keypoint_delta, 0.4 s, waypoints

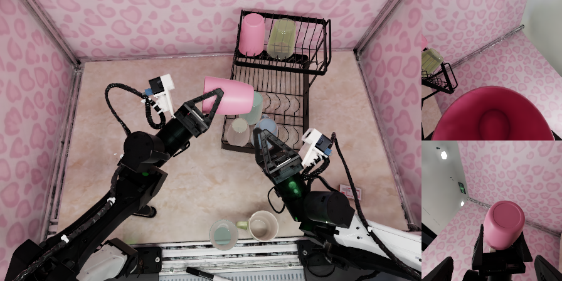R 104 496 215, -50 -40 77, -1 89 46, 83. L 8 474 297, 72 -31 62, 7 -86 -51, 78. Camera 860, -1 93 38, 100 1 0

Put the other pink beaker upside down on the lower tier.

R497504499500502503498504500 L497496490493527517503454478
